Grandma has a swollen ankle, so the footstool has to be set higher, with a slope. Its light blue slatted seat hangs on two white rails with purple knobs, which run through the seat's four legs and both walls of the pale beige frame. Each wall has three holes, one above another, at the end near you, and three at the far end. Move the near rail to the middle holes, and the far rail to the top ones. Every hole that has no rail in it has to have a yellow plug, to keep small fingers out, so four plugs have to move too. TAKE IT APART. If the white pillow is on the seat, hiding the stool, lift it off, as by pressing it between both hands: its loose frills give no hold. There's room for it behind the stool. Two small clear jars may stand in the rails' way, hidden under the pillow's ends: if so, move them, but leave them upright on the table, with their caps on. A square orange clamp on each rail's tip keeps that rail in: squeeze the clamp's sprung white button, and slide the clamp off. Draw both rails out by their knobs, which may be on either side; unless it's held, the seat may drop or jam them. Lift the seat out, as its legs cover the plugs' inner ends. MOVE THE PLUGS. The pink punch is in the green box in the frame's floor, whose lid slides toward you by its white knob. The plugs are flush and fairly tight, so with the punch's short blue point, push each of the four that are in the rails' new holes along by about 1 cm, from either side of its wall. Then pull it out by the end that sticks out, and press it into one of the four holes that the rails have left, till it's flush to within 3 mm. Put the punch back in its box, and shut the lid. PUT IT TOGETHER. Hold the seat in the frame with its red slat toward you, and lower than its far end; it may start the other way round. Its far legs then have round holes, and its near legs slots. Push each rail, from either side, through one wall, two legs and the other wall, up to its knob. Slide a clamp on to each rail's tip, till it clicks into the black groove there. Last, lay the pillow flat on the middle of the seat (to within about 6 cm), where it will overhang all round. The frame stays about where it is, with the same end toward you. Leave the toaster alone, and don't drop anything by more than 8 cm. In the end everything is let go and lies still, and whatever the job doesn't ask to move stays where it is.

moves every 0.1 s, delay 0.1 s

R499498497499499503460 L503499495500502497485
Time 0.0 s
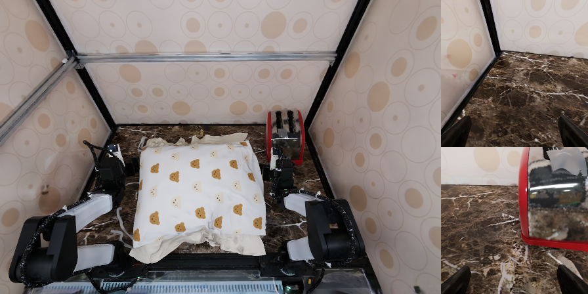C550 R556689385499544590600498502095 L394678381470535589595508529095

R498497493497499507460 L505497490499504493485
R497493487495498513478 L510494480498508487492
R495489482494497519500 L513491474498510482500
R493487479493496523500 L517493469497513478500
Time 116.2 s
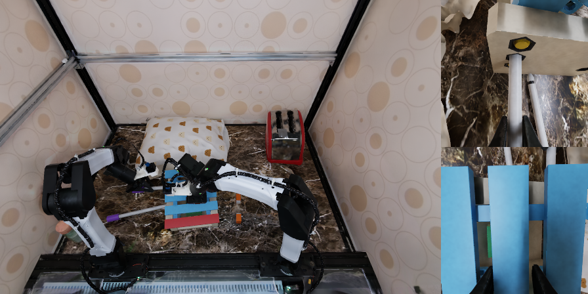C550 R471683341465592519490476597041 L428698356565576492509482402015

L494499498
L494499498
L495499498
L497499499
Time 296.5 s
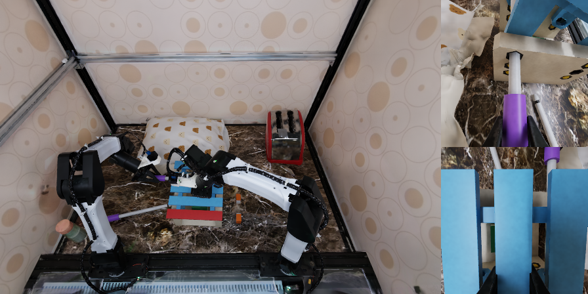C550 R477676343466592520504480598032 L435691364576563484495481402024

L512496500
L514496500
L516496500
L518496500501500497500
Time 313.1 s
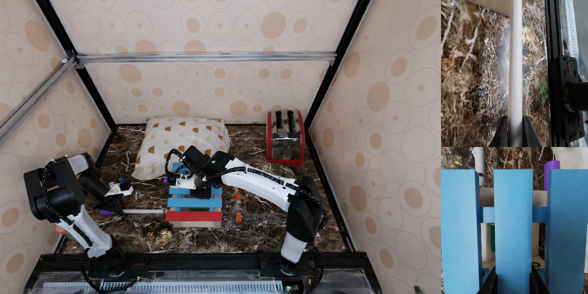C550 R476676342466592519501480598032 L404699331557574465500458409014

L503496495
L503496495
L503496495
L502496496
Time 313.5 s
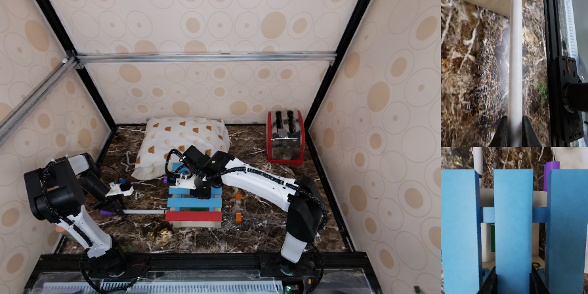C550 R476676342465592519500480598032 L405698330557574465500458409014

L501497497
L501498497
L500499498
hold
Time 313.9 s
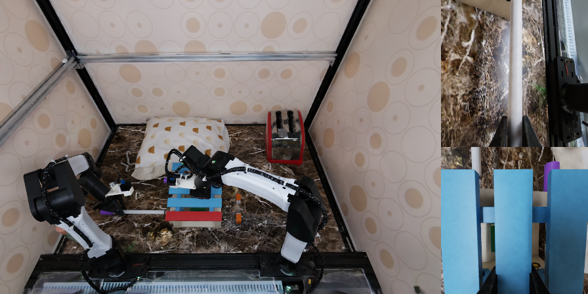C550 R476676342465592519500480598032 L405698330557574465499458409014

hold
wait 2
L501501500
L503501501
L504501501
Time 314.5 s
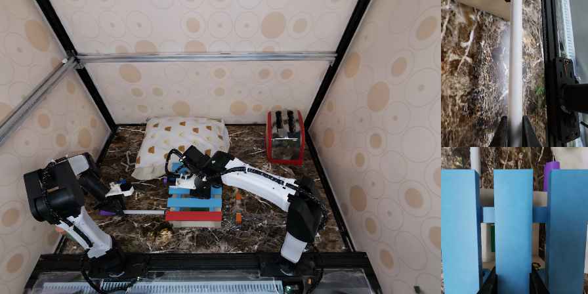C550 R476676342465592519500480598032 L405697329557574464499457410014

L505501501
L505501501
L505501502
L505501503
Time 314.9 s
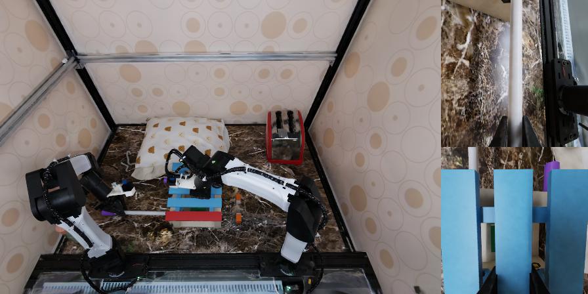C550 R476676342465592519500480598032 L407697329556574463498456410014

L506501504
L506501503
L506501503
L508502503
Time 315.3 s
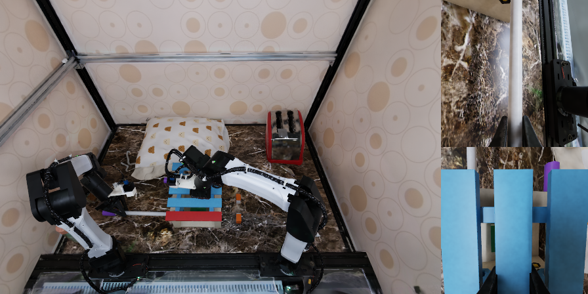C550 R476676342465592519500480598032 L407697328556574462498456410014

L509502503
L509503503
L509503504
L509503503
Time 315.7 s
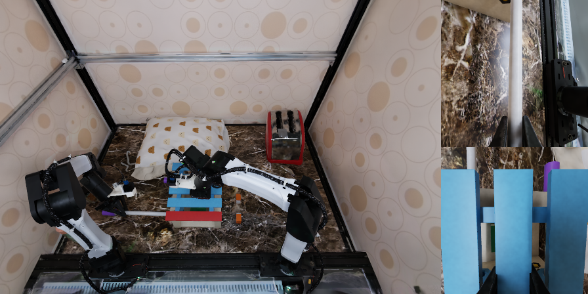C550 R476676342465592519500480598032 L407697328555575463499457410014

L509503503
L509503503
L509503503
L509503504
L509503503
L509503503
L509503503
L509503503
L509503503
L509503503
L504503504
L500503505
L497503506
L495503507
L495503508
L496502508
L498502507
L500501506
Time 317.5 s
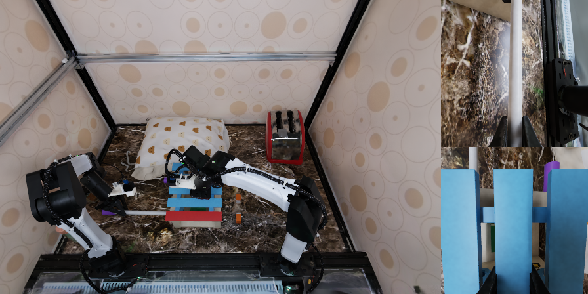C550 R476676342465592519500480598032 L407697329555575463499456410014

L501502505
L503501505
L503502505
L504502506
L505501506
L506502505
L506502505
L507502505
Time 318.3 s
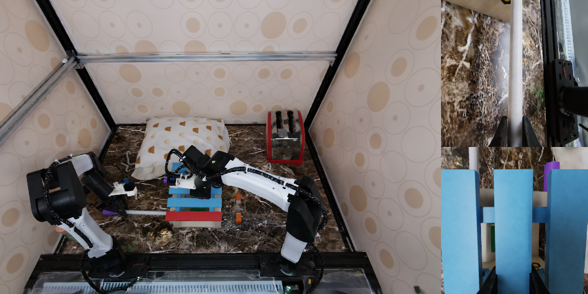C550 R476676342465592519500480598032 L408697329555575463498456410014

L507502504
L508502504
L506502504
L504502504
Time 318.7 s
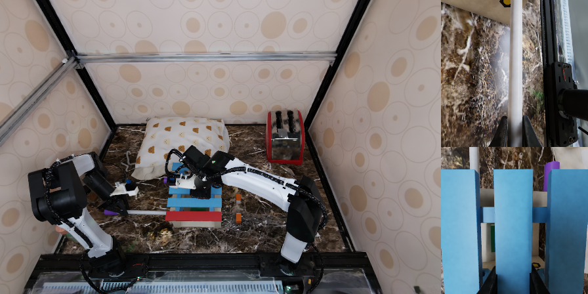C550 R476676342465592519500480598032 L409697329555574462499455411014

L503501504
L503501504
L502501504
L502501504
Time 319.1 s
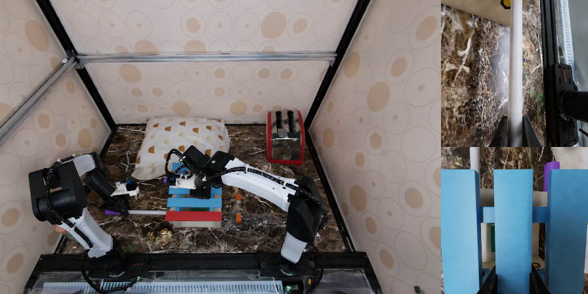C550 R476676342465592519500480598032 L410697329556574462499455411014

L501501503
L501500503
L500500502
L500500502
L500500502
hold
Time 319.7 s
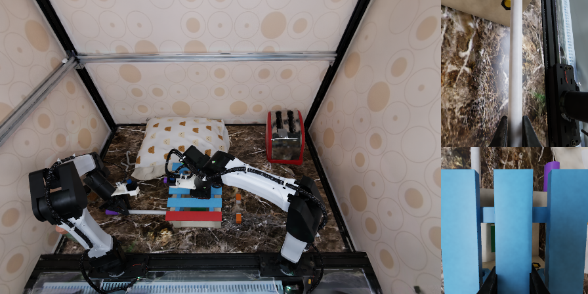C550 R476676342465592519500480598032 L410698330556574463499456410014

hold
hold
R500500499501500500490
R500501499502500500490
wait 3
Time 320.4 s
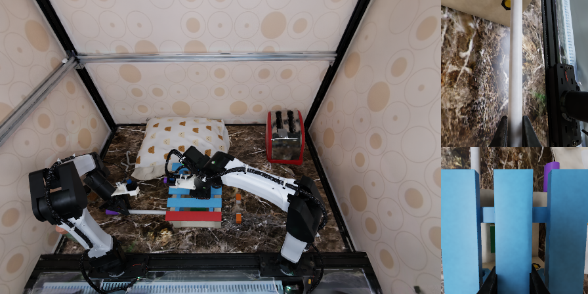C550 R476676342465592519500479598032 L410698330556574463499457410014

hold
hold
hold
hold
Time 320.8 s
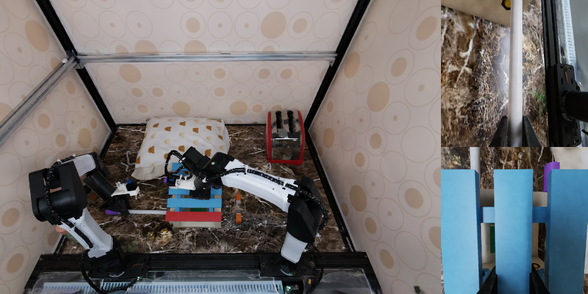C550 R476676342465592520500479598032 L410698330556574463499457410014

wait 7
R501498500
R501498500
R501498500
hold
hold
hold
hold
hold
hold
L504499499500499499509
L508498498
L511498498500498498500
